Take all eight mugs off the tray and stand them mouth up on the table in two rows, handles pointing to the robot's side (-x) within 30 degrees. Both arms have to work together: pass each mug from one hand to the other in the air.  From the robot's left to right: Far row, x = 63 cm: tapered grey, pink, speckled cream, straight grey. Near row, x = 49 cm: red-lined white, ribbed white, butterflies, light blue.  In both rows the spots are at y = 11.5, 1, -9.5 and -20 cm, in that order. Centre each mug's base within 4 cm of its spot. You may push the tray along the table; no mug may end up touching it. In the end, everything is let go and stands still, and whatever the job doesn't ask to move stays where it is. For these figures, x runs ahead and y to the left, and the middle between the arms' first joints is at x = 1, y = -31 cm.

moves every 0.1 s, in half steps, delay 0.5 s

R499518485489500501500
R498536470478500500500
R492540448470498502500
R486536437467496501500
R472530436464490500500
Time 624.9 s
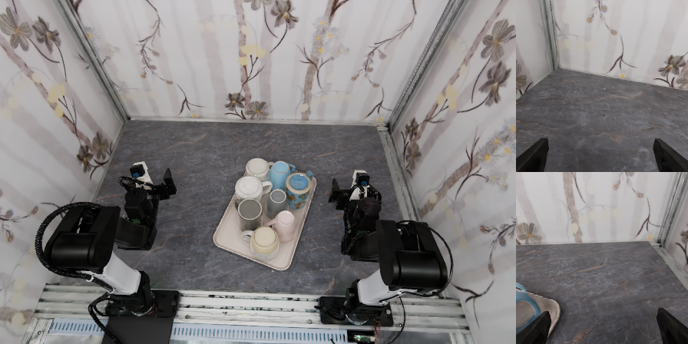C555 R577700377504517599600499496094 L415699381487517598598489515094

R460532437462486499500
R437524455458478496500
R424512473457472495500
R405504494453466492500
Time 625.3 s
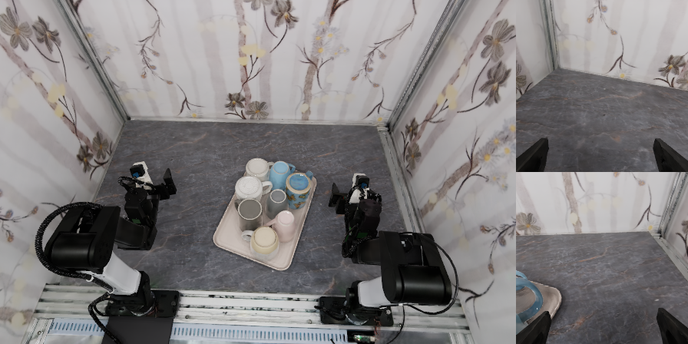C555 R577702371504525597600499497094 L415699381487517598598489515094

R395502501451462491500
R386504490449460488500
R384506478449458483500
R384504460453456481500
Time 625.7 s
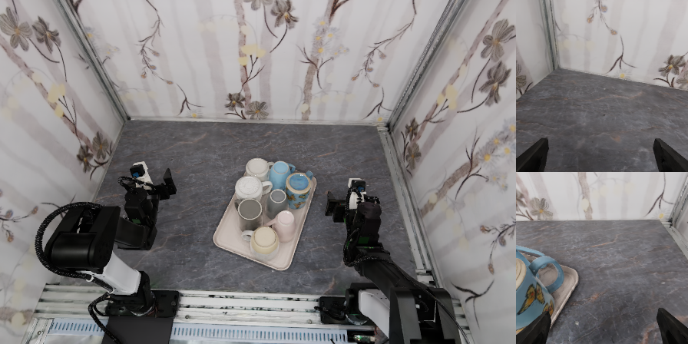C555 R568701365493538592600500507094 L415699381487517598598489515094

R386502452453458479500
R392506436454458476500
R394504428457456472500
R404504416461456471500
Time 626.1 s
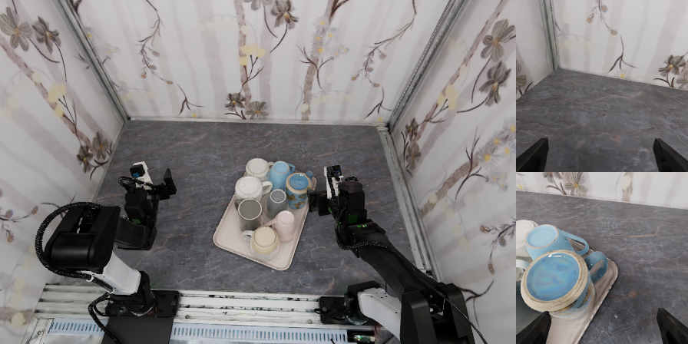C555 R548697366476556579596500530094 L415699381487517598598489515094

R412502410462456470500
R425500412469462473500
R435498420475466477500
R453494441485474483500
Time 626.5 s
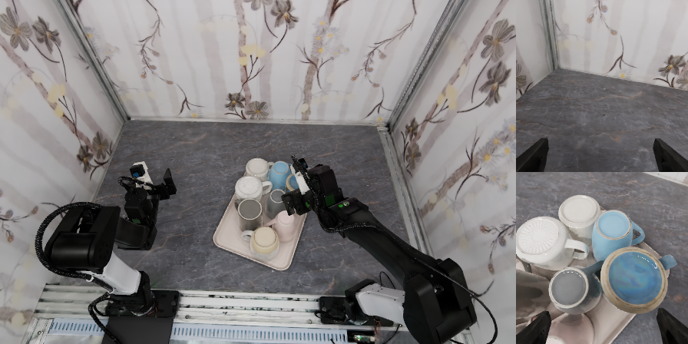C555 R530695361465571561587500550094 L415699381487517598598489515094

R462488461491482491500
R480490479496490496500
R491492491498494496500
R497496495
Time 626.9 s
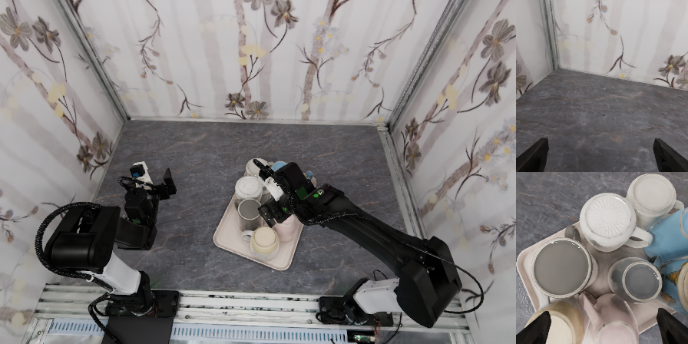C555 R511694347462584538570500571094 L415699381487517598598489515094

R498496496
R496494497
R496494497
R497494499
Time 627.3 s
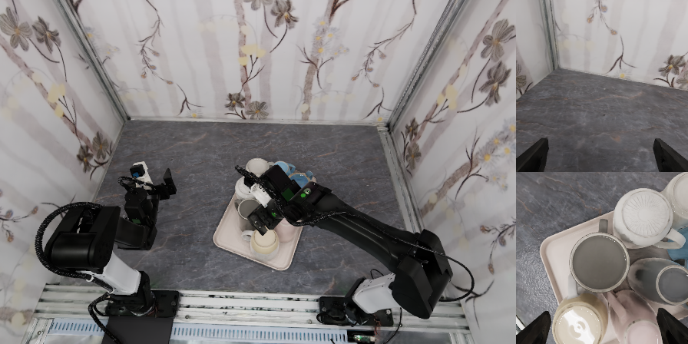C555 R506693343462586533565500576094 L415699381487517598598489515094

hold
hold
hold
hold
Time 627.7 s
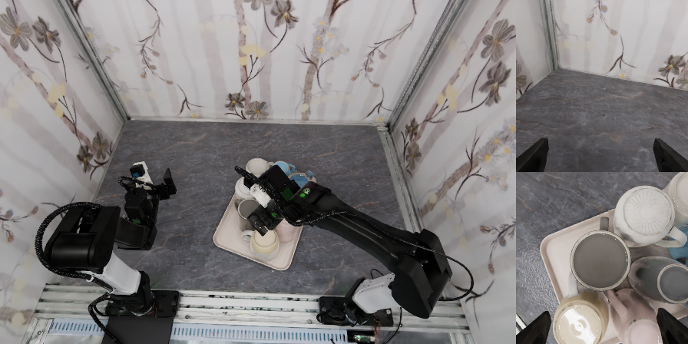C555 R506693343462587532565500576094 L415699381487517598598489515094

hold
hold
R482504513504496504495 L504502504495502498500
R467512528509492509495 L508504507491504496500
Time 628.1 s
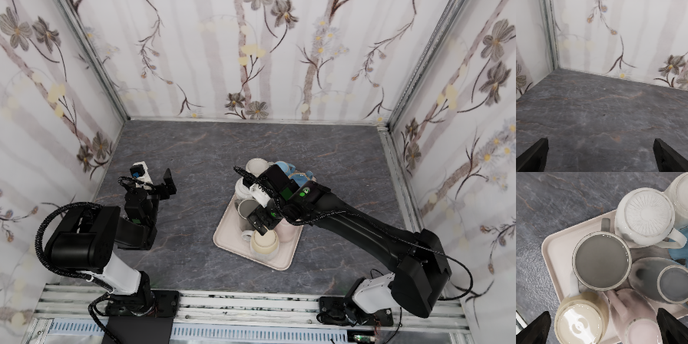C555 R506692342462587531564500577094 L415699381487517598598489515094

R454536539510488511500 L518504513485508492500
R449556546510488511500 L527500518482512487500
R458572537506492508500 L542498526474518479500
R467580528502498504500 L553504529468524476500
R477566521499500503500 L563504531462526470500
R479552517 L568506529458528465500
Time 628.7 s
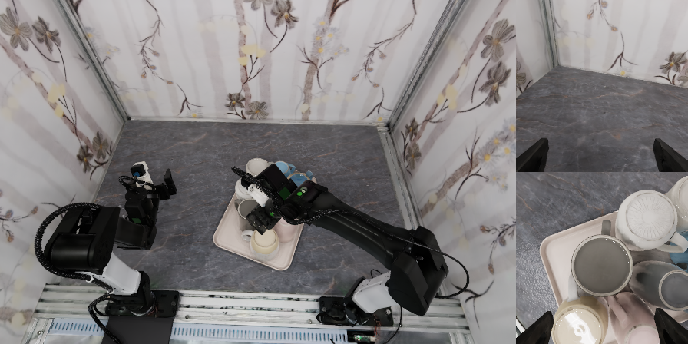C555 R504694344462587532563499578089 L416700382487520597598490515094

R487540511499502503500 L572510522452528462500
R493536504 L572510518449526461500
R498528501 L573512508445526458489
R503522496496502502500 L573518499441524458489
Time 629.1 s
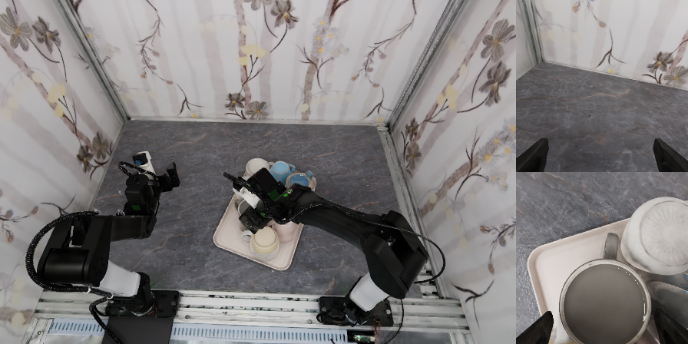C555 R498705349460586531559498580089 L421696388497527596598483508094

R506518495496502500460 L572518488438522457483
R509518491495502498460 L573510481436520456489
R501482497499500503460 L572496473436518456484
R494446505501500506460 L569488468435516454489
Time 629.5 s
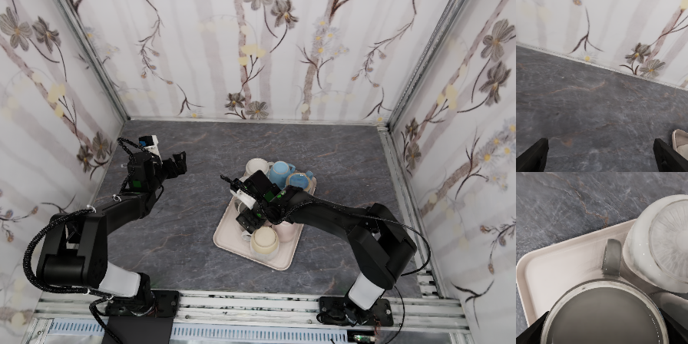C555 R496711351460586531559498580089 L432691396518542589594465498089

R498422501501502506460 L568484457433516455483
R500400500501502506490 L567482451431514456488
R497372499504500509490 L568476444428512455494
R496348497506498513490 L565468438428510455500
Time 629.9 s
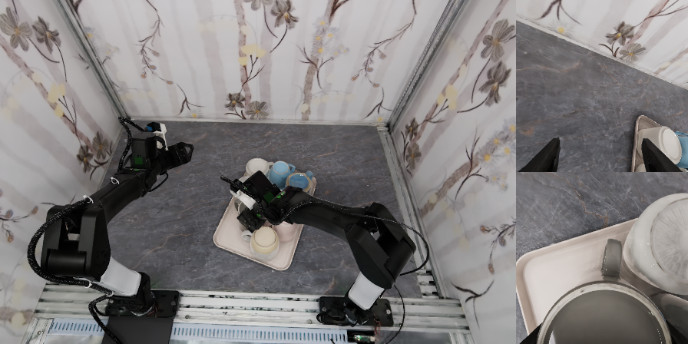C555 R496711351460586531559498580078 L441688398534555576586449498070

R473316522517492529490 L563462433427508456500
R452296547526484543490 L561456429426506459500
R424316585545472563490 L561450425426506459500
R411342616562466574490 L559446421424504460500
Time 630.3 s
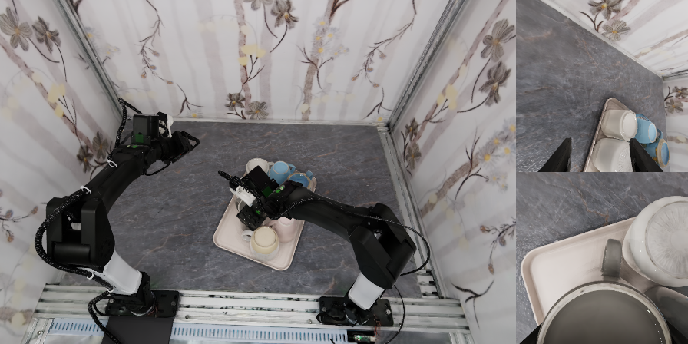C555 R497704350463589528559499581078 L451680396553563556572431509051

R421382620570462572490 L556442420424502460500
R432396615574460568490 L555440423425502462500
R453398598581460563490 L555440427428500464500
R471386584589460561490 L556442434433500469500
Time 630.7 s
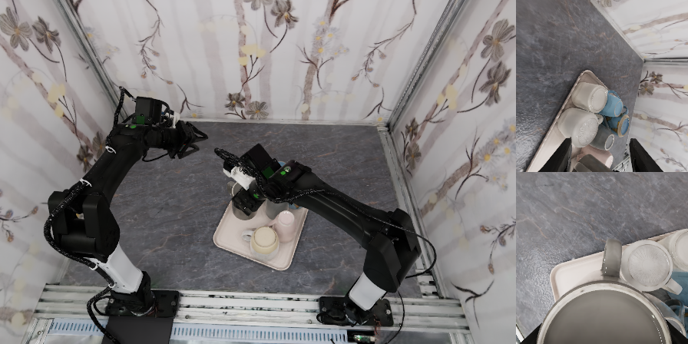C555 R490679356449580533554500584078 L461671391568564537558423526051

R488382566595460555490 L554456448445500474500
R500380554599462551490 L554468460456502479500
R515390535603464545490 L541490470469502487500
R526400521605466539490 L533502477479502493500
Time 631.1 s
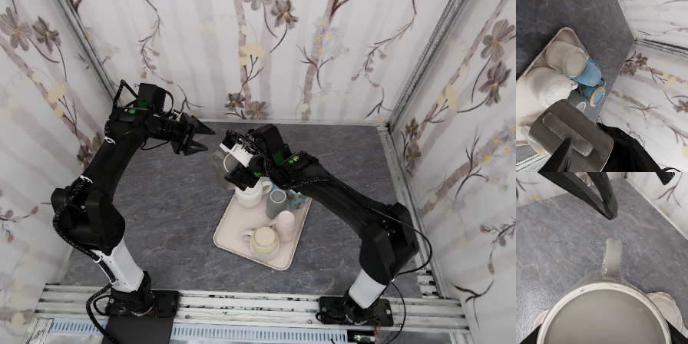C555 R484674373427556540543493590078 L469660384579558519545423546051

R538412504606468532490 L517506485485502496500
R543420492606470529490 L510506488489502496500
R551430477606472523490 L503506492490500498500
R556440465604474520490 L503506492490500498500
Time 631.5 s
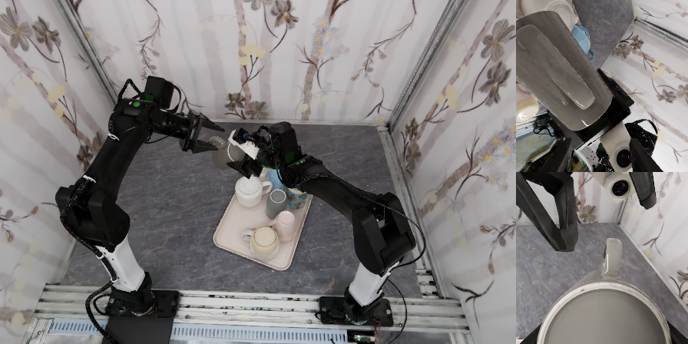C555 R485671383415533542535475590078 L476654379584553509539428557051

R556454461592480514490 L502506490490500498500
R554464460582484512490 L502506490490500498500
R542476468560490508490 L502506490490502498500
R536486478541494506490 L503504492492502497500
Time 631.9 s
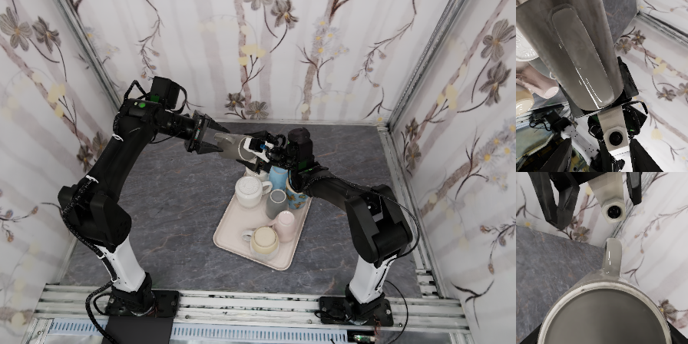C555 R491671387408510538528448581078 L479653377585552507538429559051

R523478484530498505490 L501502493495502498500
R517470489525500505490 L500502496
R512464492523500506490 L499504498
R512464492521500507490
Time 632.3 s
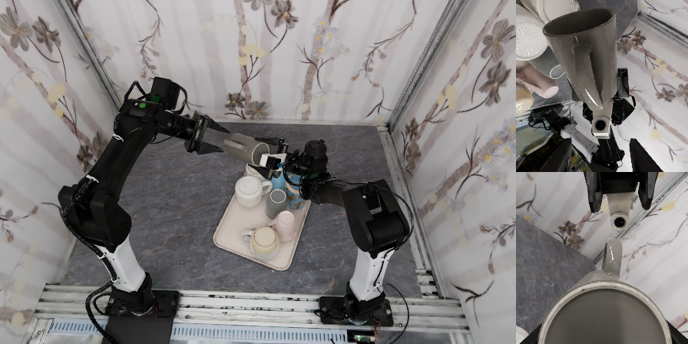C555 R500675384405496530523426563078 L479654377585552506538430560051

R512466492520502508490
R513468494519502506490
R511470495516502505490
R507474496513502504490
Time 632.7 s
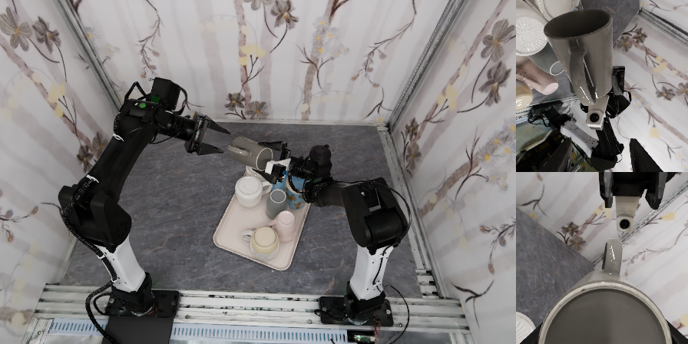C555 R501676383404495528521423561078 L480654376586551505538431562051

R504476496511500504490
R503482496508500503490
R501486497
R501490497
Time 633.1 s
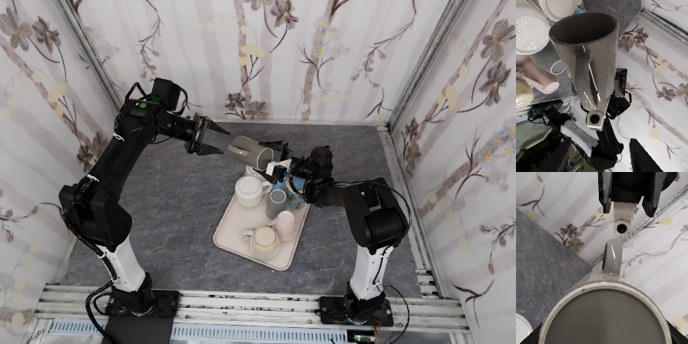C555 R502675382404493527522422558078 L480654376586551504538431562051

R500494500
R500494500
R500494500
R500494500
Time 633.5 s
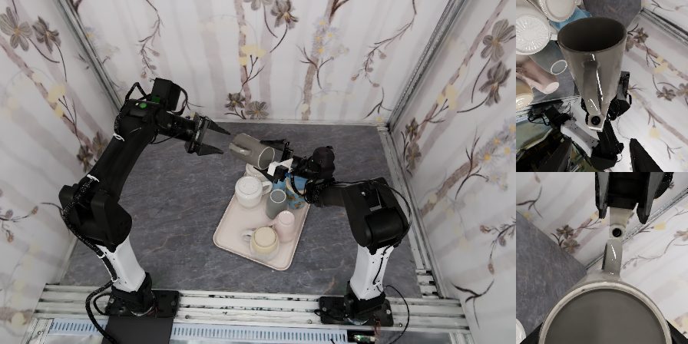C555 R502673382404490527523419554078 L480654376586551504538431562051

R500494500
hold
hold
hold
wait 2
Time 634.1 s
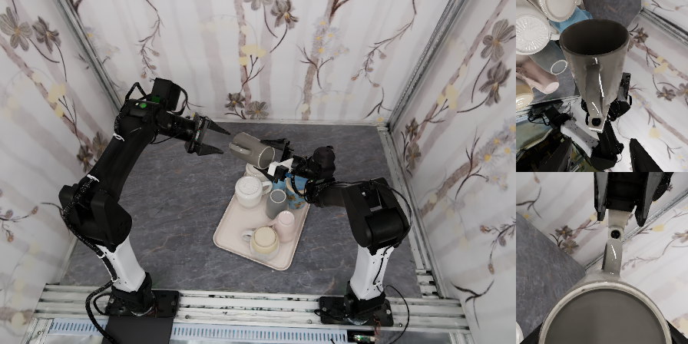C555 R502672382404490527524419553078 L480654376586551504538431562051

hold
hold
hold
hold
hold
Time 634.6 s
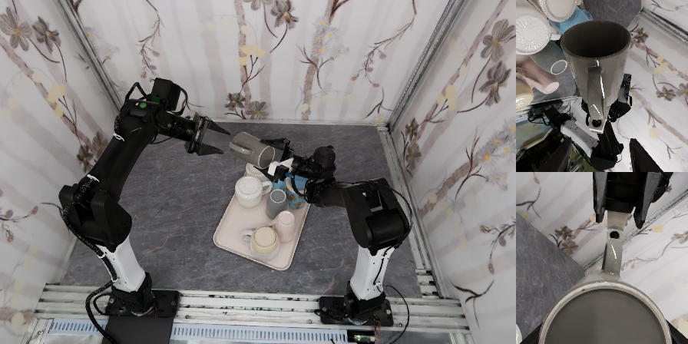C555 R502672382404490527524419553078 L480654376586551504538431562051

R493488504501506506490 L506504499500498504500
R484478504501510511490 L511510499502498508500
R474468502501512515490 L519514497502498513500
R465462497504512518490 L523516497503498514500
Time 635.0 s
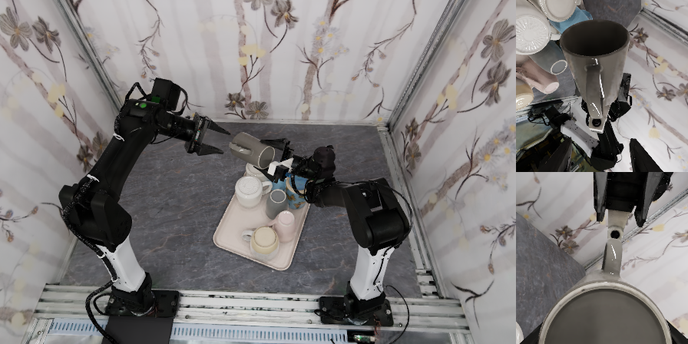C555 R502672382404490527524419554078 L480654376586551504538431562051

R464462491506508517490 L523514497503498514500
R468464489507506514490 L522512500504498512500
R478472491506504513490 L516508501504498509490
R482478491505504511490 L513504503504498507490
R490482494506502508490 L507502505502496504476
R494486496505502506490 L503500505501496502481
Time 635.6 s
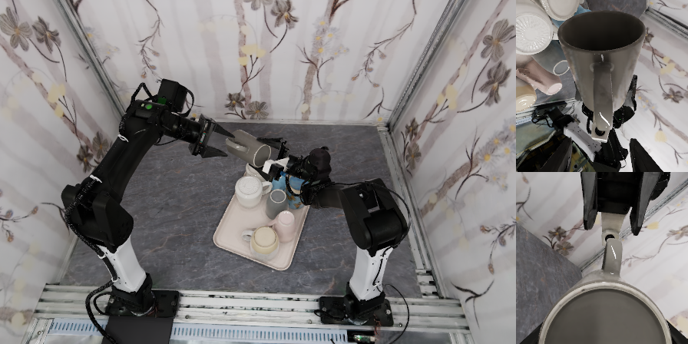C555 R498669382406485531530421553078 L484656374583555503543433561051

R498488496504502504490 L501498506503496501468
R499488498504502504490 L501500506501496502477
R499490498504502504490 L498502505502498504487
R498490496 L499502503502498504487
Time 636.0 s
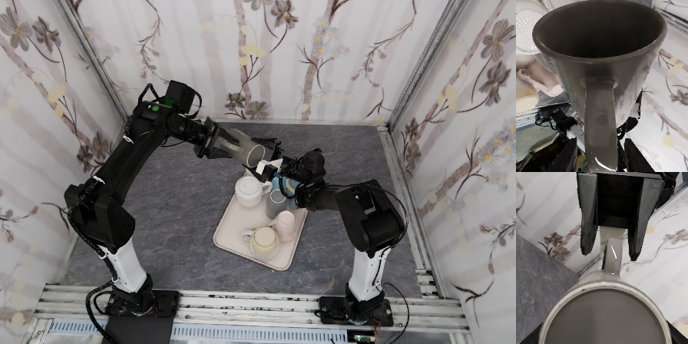C555 R495667380407483532533422553078 L486657373582558502545434560037

R498490496 L499502503502498504487
R498490496 L499502503
R499490498
R495514498495498498514 L503482501509502496490
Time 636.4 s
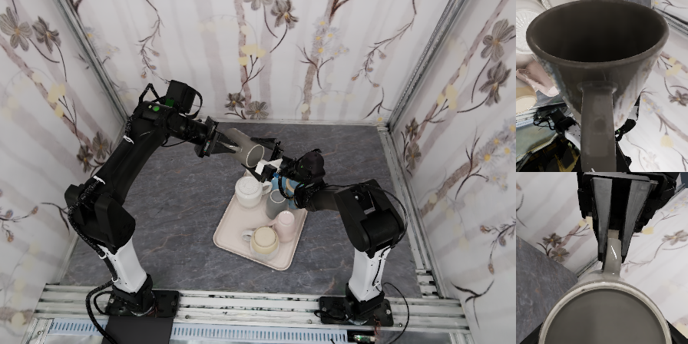C555 R494667380407482532533422553078 L486657374582557503544434560014

R493536499487496496512 L507464496515506490490
R513540494486494494511 L488462499515508490490
R533558495481494489500 L469454500514512488490
R558590495462496481500 L450462525525510496490
R577614502447500475500 L431468555538508504490
R574636510428508467500 L454496595564508520490
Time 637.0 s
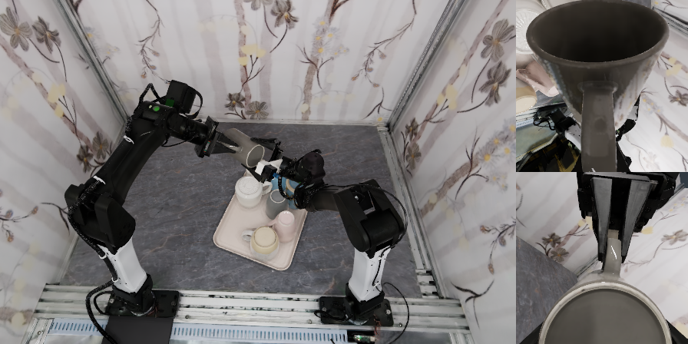C555 R494666380407481532534421551083 L486657374581558504545434560014

R560660512411512457500 L484520624586510533490
R551668499403512455500 L507534635594512540490
R554670487402514455500 L517536641598514543490
R559670466402512455500 L516528644598512545490
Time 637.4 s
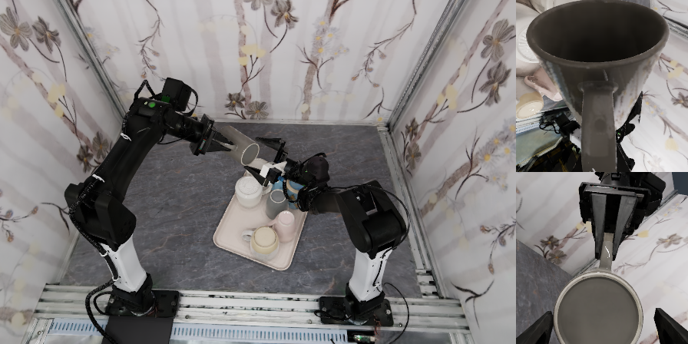C555 R499667378408480533536422551089 L481657377579561506547433557014

R561670447401510458500 L507520648599508546490
R563660424403506459500 L502504651602504547490
R563646408405504463500 L500492652605500548490
R563632390408502463500 L499480646604496551490
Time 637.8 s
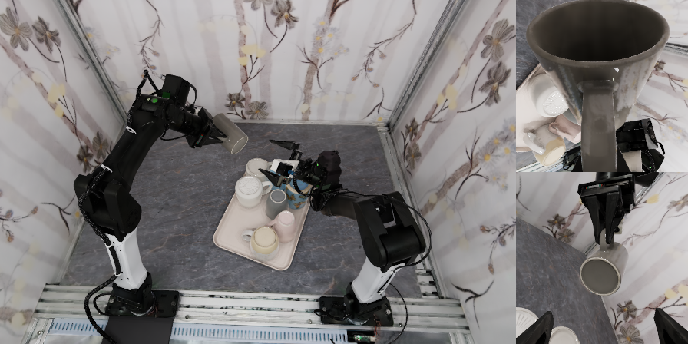C555 R510674381411502545532433567089 L477669394564573525565432534014

R561620376410500467500 L498470640604494551490
R560610360411496469500 L495464628601488550490
R558600348411496471500 L489458617601484550490
R556590340413494474500 L484460598595480546490
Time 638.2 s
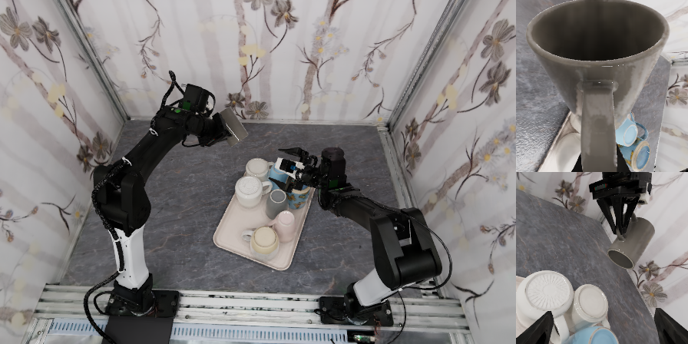C555 R518685377418529549531451581089 L477684410543577547584446511014

R553578334415494478500 L484460580589476543490
R546566347427494483500 L488464560574480532490
R537558360436494488500 L494468546563484522490
R523552390448494495500 L499468538550490506490
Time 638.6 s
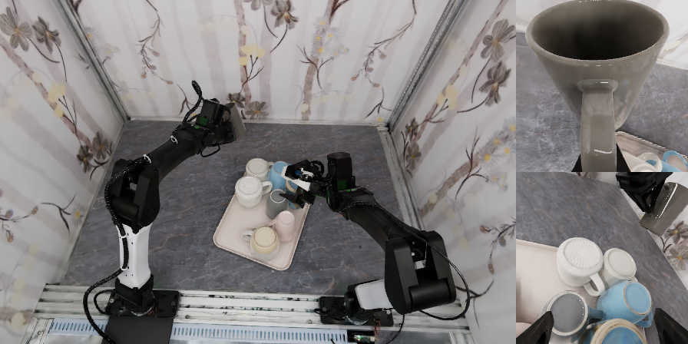C555 R525691367424549544530467589089 L477694421524570567595469498014

R514554412457492499500 L504472534540494495490
R510556426460492500500 L505464533533496490490
R506550432461492502500 L507460532530496489490
R503544436463494503500 L508462530527498491490
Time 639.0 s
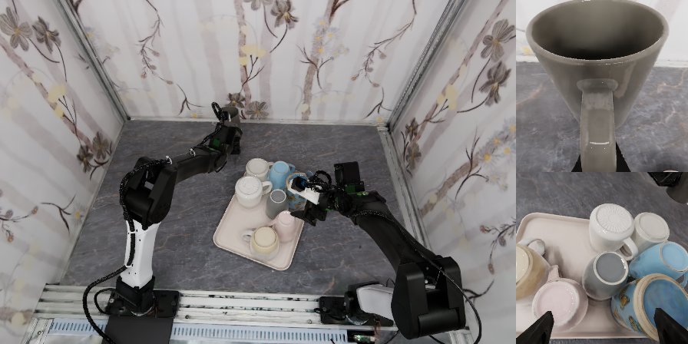C555 R533695352432565533529483594089 L475709425502556583600499498014

R503542436463494503500 L506470526523498493490
R503542436463494503500 L501488515513500494490
R502536441466494504500 L497504508504502496490
R498528447469494505500 L497496508504502496490
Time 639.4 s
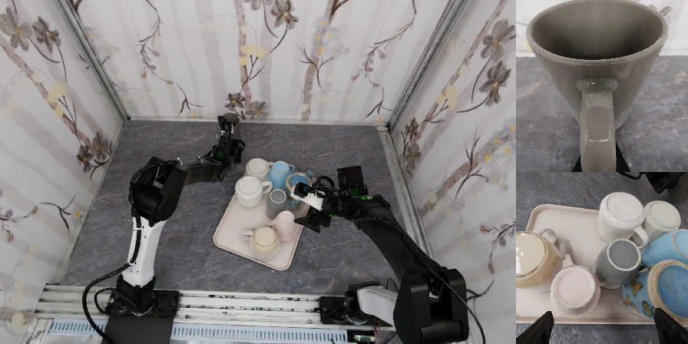C555 R535696349433567531529485595089 L474718425499554584600503500014

R497522454472494503500 L502496508504502496490
R498516465479496502500 L504494507504504496490
R500510473485498501500 L504494507504504496490
R501506484489500501500 L504496507504502496490
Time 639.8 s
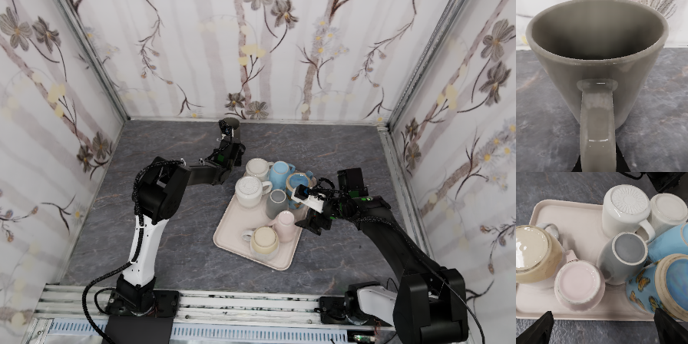C555 R535699347433569529529488595089 L474721425499554584600503500014

R502504490493500499500 L504496507504504496490
R503502496 L504494507504502496490
L504494507504502496490
R500498504 L501494506
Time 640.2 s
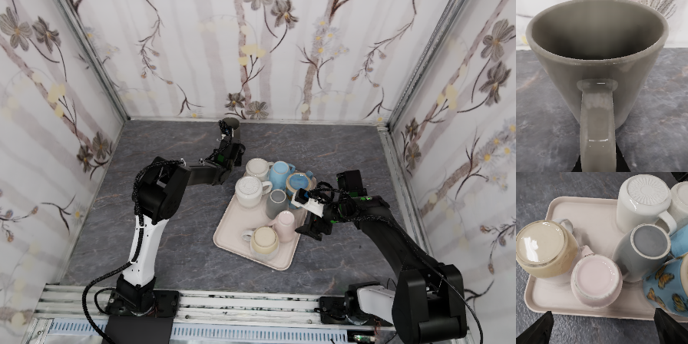C555 R535701342431570520526498597089 L474721425499554584600503500014

R500496504 L500494504
R500496504 L499494503
R500496504 L499494503
R500496504 L499494503
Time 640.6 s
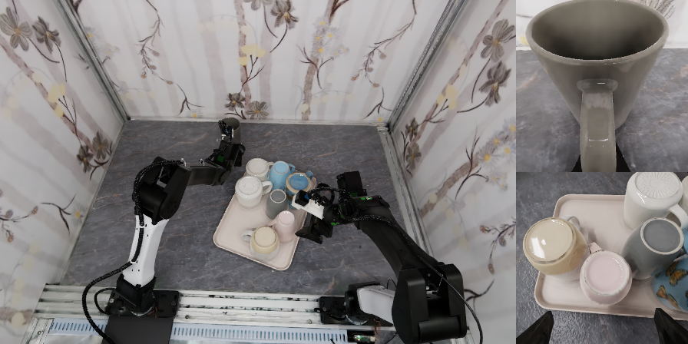C555 R535702340431571517526502597089 L474721425500553585600502499014

R500496504 L499494503
R500496504 L499494503
R500496504 L499494503
R500496504 L499494503
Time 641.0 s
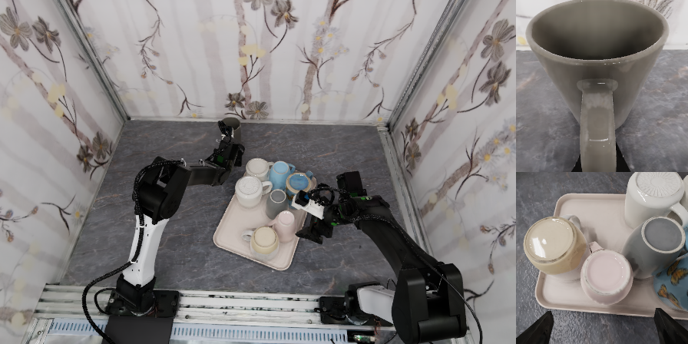C555 R535702340431571517526502597089 L475721425501553585600501498014

R500496504 L499494503
R500498504 L499494503
L499494503
L499494503
L499494503
L499494503
L499494503
L499494503
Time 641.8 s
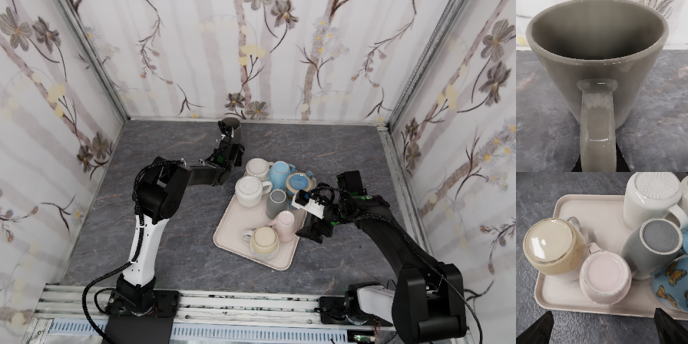C555 R535701341431570518526501597089 L475721425501553585600501498014

R492508515506504499500 L498534487491502504490
R484514530512508501500 L495572473481504507490
R472528534512508501500 L495572473481504507528
R464548527505508502500 L495570471479504508528
R461556515501506502500 L492566470479502508521
R462554510498506501500 L493560472479502508500
R469544505498504501500 L494538461481502507500
R474538502496504500500 L497518450483500506500
R483534497496504500500 L505492430485508510500
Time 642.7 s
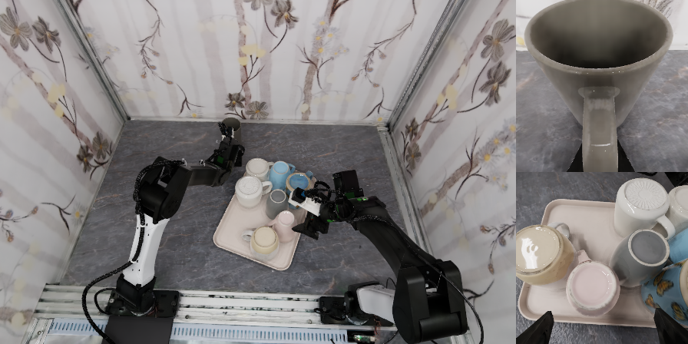C555 R531704345431569523527495596089 L475723426501552585600501498040

R487532493493502499500 L514452421491516509500
R495528489493502499494 L533400432510550515500
R500522487493502499494 L546372450526580521500
R503520483493500499460 L546378454536592527500
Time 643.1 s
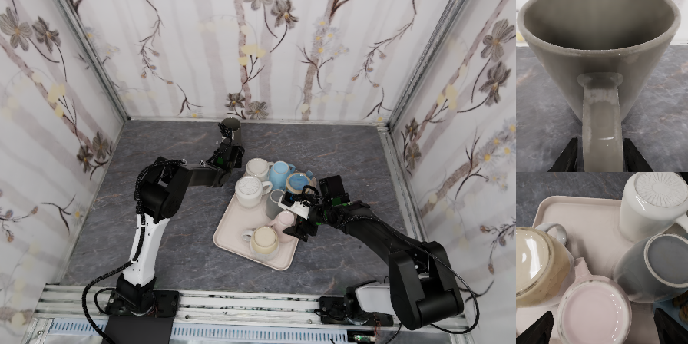C555 R525710346431569522526496596089 L474726423500555583600503498040

R504520478492500497460 L539388453542592530500
R510490488500498500460 L534400443548588534500
R514460497505494506460 L537400435553586534500
R524444486501492506460 L537398426562582534500
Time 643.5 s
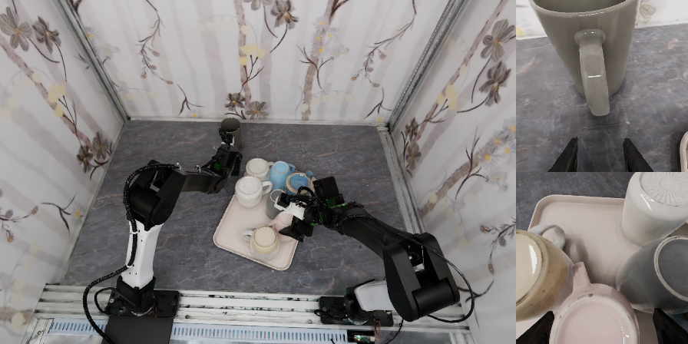C555 R524713346431569521527497596084 L476717413511554583598509481040

R529430481498492510490 L534398420566578534500
R528412475484498517490 L529400414571572534505
R522400469468504525490 L524404410574568532505
R483382479442514536490 L521410404577564533505
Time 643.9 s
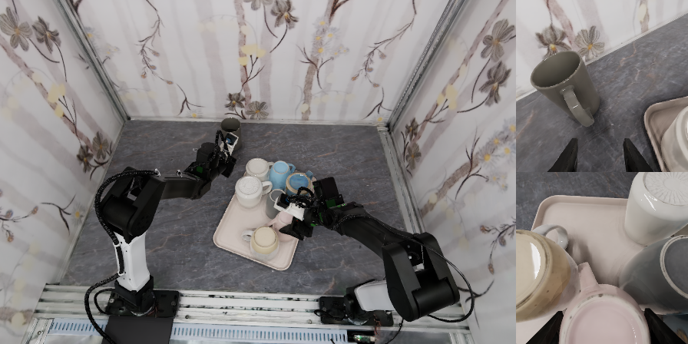C555 R524712345431570520526498597071 L477703407538541583580530448040

R447368484420520547490 L517418400579562532500
R420368488406522549490 L514422394583556532500
R414374485397522549490 L512424391585554531500
R418384483392522543490 L510428386589550529500
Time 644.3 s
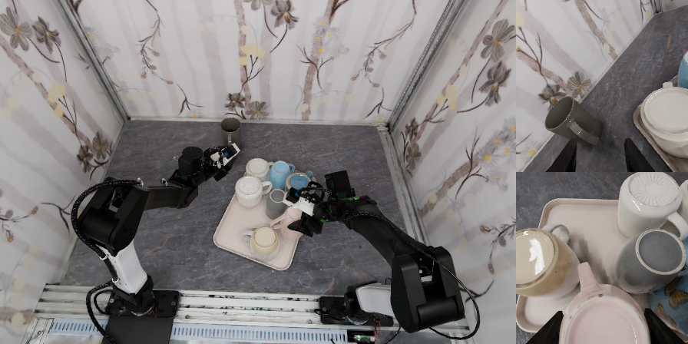C555 R530704345431570519528501596071 L479691398558525578557556440043

R423390485390522540490 L507432385590546529500
R427402488389522533490 L503444380589542527500
R429414488387520530490 L501454381587540526500
R436430489398514524490 L497466387581534524500
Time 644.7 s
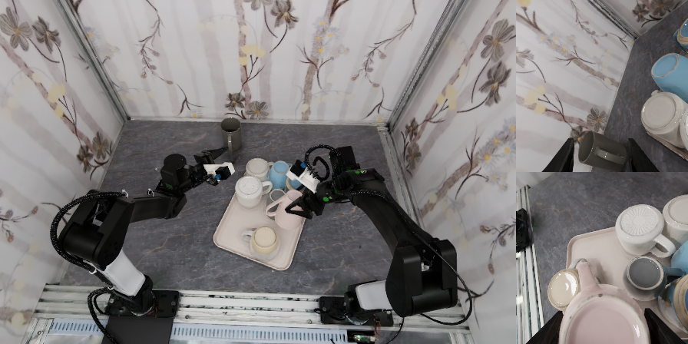C555 R524684349421562506537539585071 L479678384576505564529586459047

R443440493410512521490 L495474397573530521500
R457458495437506516490 L494488416555520515500
R469468496458502514490 L492494435538514512500
R479472490473500513490 L497502459518510509500
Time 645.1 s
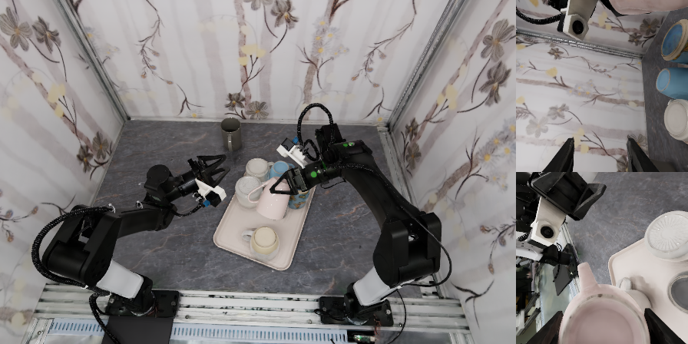C555 R514672352415553492539572558071 L479669370586492550514599493047

R485472487482498513490 L499506476505506506500
R487470484487498515490 L503512487497504504500
R487468484489498514490 L503516492493504504500
R488470486490498516490 L501516493490504503500
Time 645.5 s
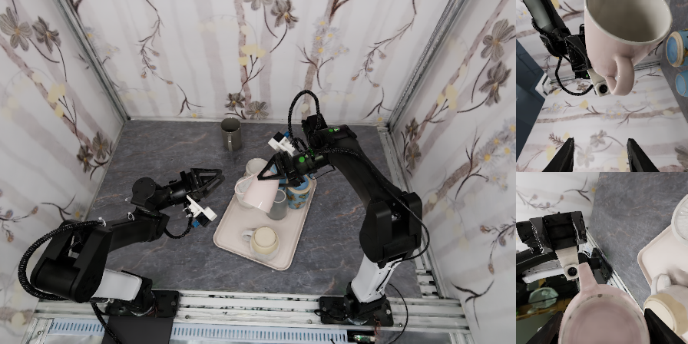C555 R507668355413545482540588526071 L477664356593484534506596529047

R488470486490496516490 L502518495488504504500
R489472487492496515490 L503518496488502504500
R492476488495496512490 L501514497490502503500
R495482494496498509490 L500510500492500502500
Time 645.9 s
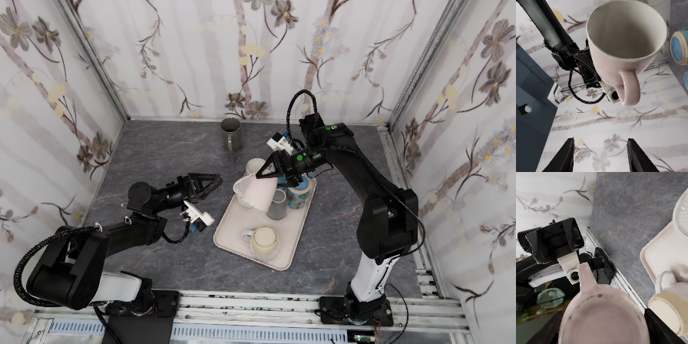C555 R506669355413545480542589520071 L477662352593482531506592538047

R497490495498498505490 L500506500
R499496498
hold
hold
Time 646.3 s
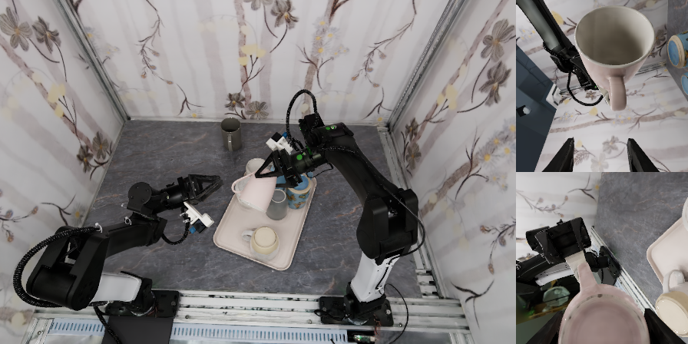C555 R505666354411541478537591518071 L477664352594484530505593536047

hold
hold
hold
R491500500 L509500504499496498500
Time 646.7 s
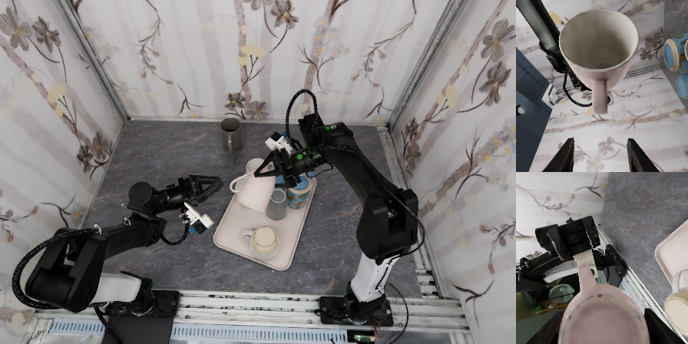C555 R504665353410538477535592517071 L477665352594485530504594534047

R481498498501498502490 L515502508496492497500
R469500496503496501490 L522502509496490497500
R462502495504496498490 L529502508498488496500
R461506493504496496490 L528500506501490497500
R465510493506496495490 L524498504504490498500
